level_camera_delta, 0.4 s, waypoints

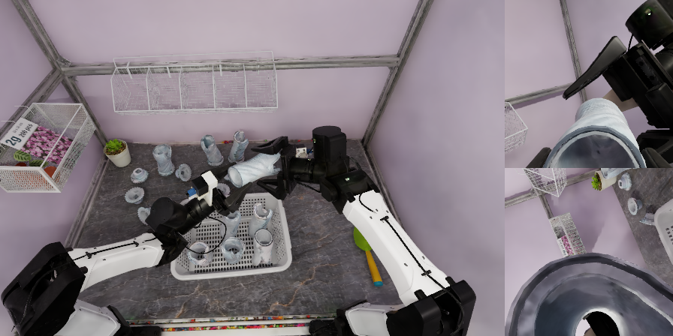R 13 516 435, -88 30 36, 14 91 -40, 88. L -36 521 407, 79 -37 49, 58 20 -79, 59. Camera 876, -1 77 64, 100 1 0

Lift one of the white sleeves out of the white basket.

R499501501500500500429 L501500500500500500459
